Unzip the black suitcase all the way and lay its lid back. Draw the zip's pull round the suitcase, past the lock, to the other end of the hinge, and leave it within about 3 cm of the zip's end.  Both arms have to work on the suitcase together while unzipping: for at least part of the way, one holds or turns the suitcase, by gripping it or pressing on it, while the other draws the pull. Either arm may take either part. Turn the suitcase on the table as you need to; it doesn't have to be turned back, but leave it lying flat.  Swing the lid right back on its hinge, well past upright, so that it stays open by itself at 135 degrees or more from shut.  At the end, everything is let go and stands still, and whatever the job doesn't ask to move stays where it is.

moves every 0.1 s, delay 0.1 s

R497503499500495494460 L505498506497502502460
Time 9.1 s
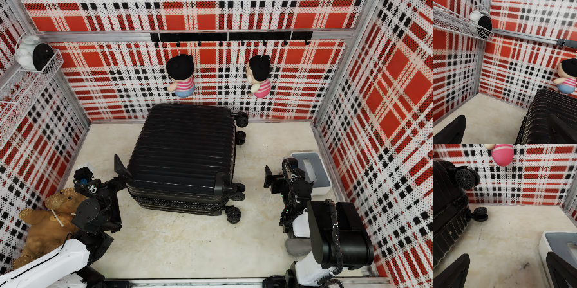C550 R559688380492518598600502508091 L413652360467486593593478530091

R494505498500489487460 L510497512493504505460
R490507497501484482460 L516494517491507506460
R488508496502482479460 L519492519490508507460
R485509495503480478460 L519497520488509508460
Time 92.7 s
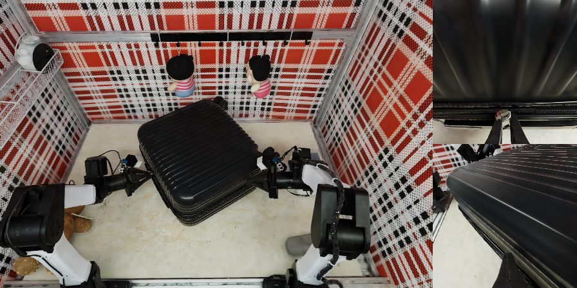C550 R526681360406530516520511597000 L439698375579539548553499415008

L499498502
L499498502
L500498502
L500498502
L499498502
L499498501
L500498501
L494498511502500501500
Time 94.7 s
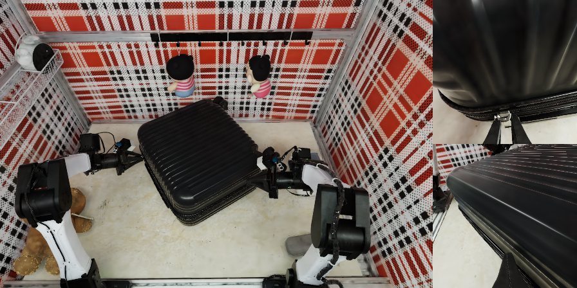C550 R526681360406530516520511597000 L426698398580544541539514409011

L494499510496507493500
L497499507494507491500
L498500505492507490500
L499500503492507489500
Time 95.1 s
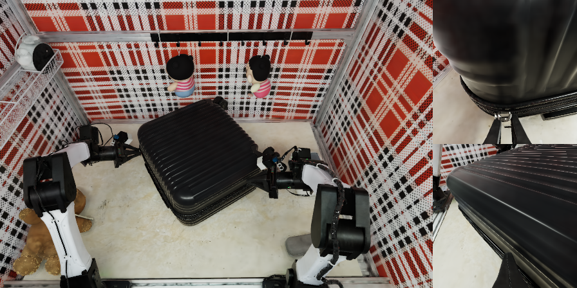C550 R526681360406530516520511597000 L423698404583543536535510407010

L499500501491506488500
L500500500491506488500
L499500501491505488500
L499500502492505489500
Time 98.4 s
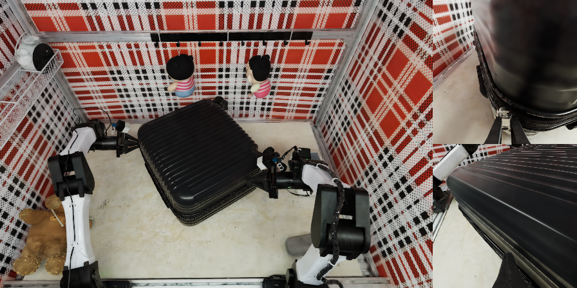C550 R526681360406530516520511597000 L424698413593529520523495403009

L495499499500499501514
L492497499501499501510
L487495497502498501500
L490492495503500501500
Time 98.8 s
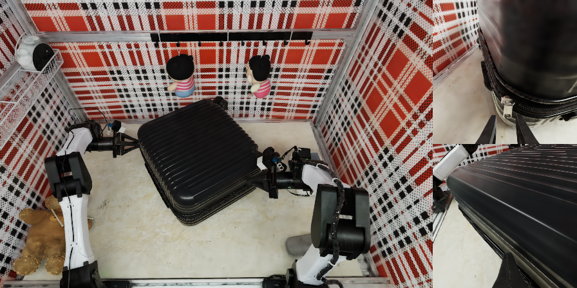C550 R526681360406530516520511597000 L418698413593529524527493404020

L489490498499498500500
L485486502496495499500
L487487508490492496500
L492488511485491494500
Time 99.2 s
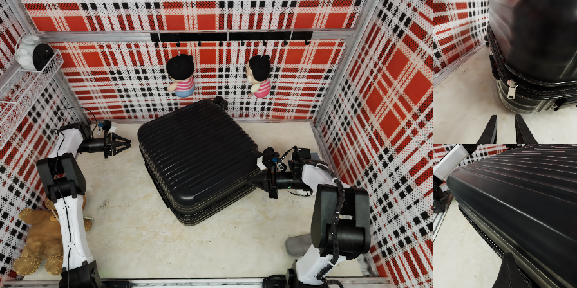C550 R526681360406530516520511597000 L411697413591529528533488406020

L502487514483492492500
L509484516482493491500
L513483517482493490500
L514481518482494490500
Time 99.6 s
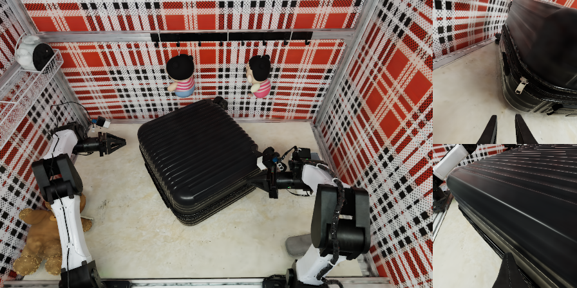C550 R526681360406530516520511597000 L406696415590528533542460418020

L516480517482494490500
L518478517482495490500
L519479517483496489500
L521477516483496489500
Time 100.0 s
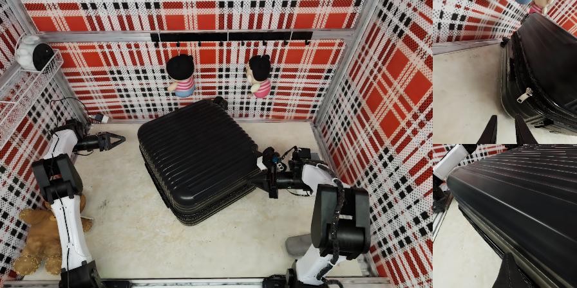C550 R526681360406530516520511597000 L405695418590526535543436436019

L524476516483497489500
L527476515483498489500
L532475513483500489500
L536474512483501489500
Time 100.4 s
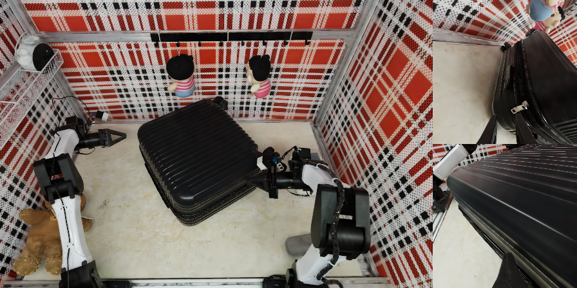C550 R526681360406530516520511597000 L407693421591523536538418458019

L541474509484503489500
L546474508484505489500
L547474505486506490500
L545476504489506491500
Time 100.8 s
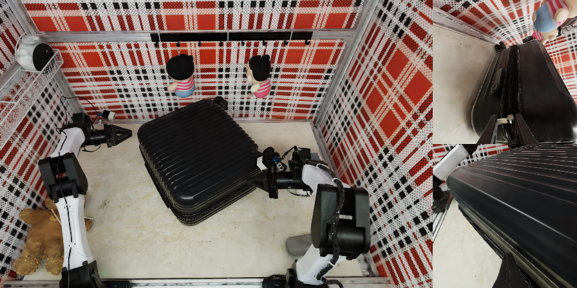C550 R526681360406530516520511597000 L415688423593519531527406478019

L541485501490506493500
L535487501494506495500
L531484501498505497500
L529484501500505497500
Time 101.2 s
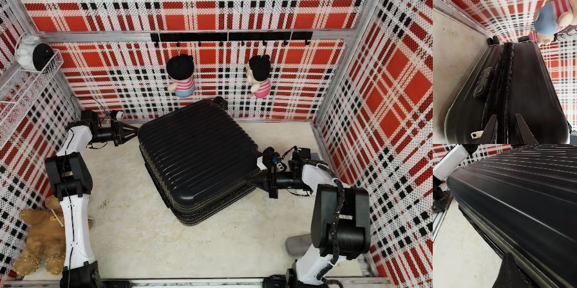C550 R526681360406530516520511597000 L421687422595516526519402492019

L529487501501505498500
L529484501502506498500
L530481501504506499500
L530481500504506499500
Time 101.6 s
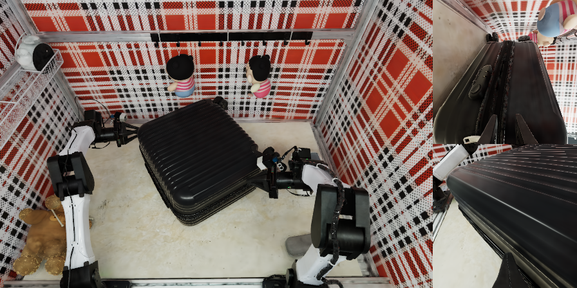C550 R526681360406530516520511597000 L424687422596515525515401499019

L527487500504506499500
L524488500505505500500
L521488500506505500500
L520491500506504501500
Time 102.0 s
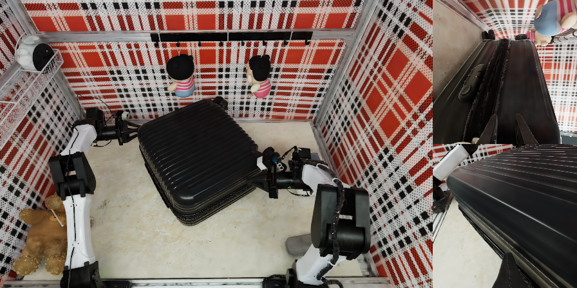C550 R526681360406530516520511597000 L426685422596514523514401501019

L520491501507504501500
L520492501507504501500
L518491500507504501500
L512490500506503501500
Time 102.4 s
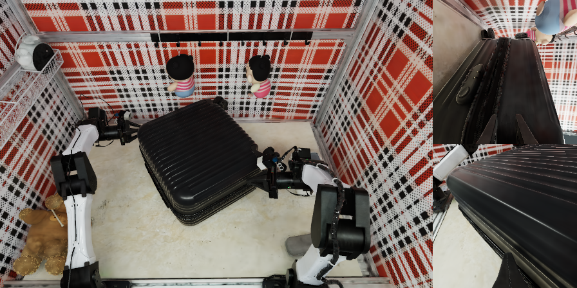C550 R526681360406530516520511597000 L429686422597514521514401500019

L504490501505501501500
L497490501505500501500
L497492501504500500500
L497493501
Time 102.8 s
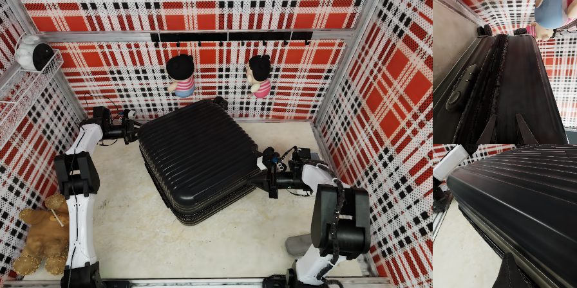C550 R526681360406530516520511597000 L432684422597513519514401496019

L499496500
hold
hold
hold
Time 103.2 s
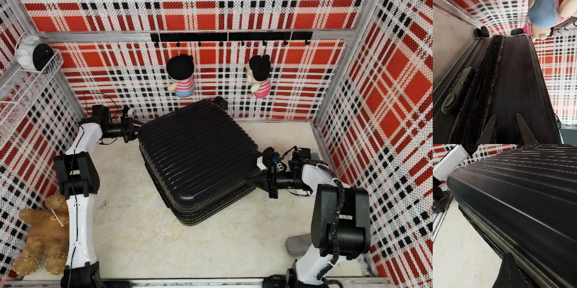C550 R526681360406530516520511597000 L432683422597513519514401494019

hold
hold
hold
R497499502503501498500 L508499499499501499481
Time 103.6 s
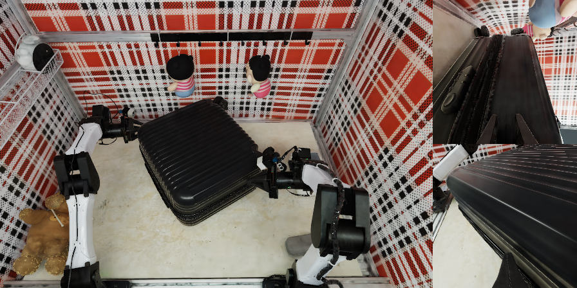C550 R526681360406530516520511597000 L432683422597513519514401495019

R493498505505501497500 L518498498498503498481
R490498507508502495500 L527497497497504497495
R487498509509501494500 L532497496496505496500
R488500511510502493500 L535497493496507495500
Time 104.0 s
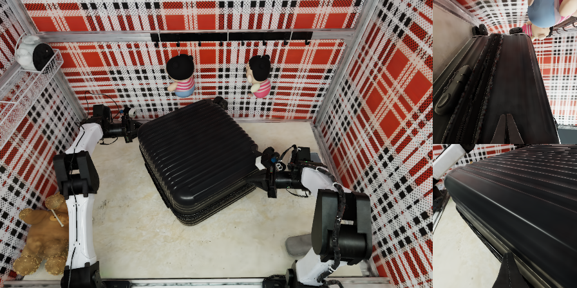C550 R524680360407531519521505598000 L434682422598511518512401497000

R490501514511503493500 L540496491495509494500
R491500517515503492500 L544496484494511493500
R491500521518502490500 L546497477493513492500
R496499523516502492500 L543498469492512494500
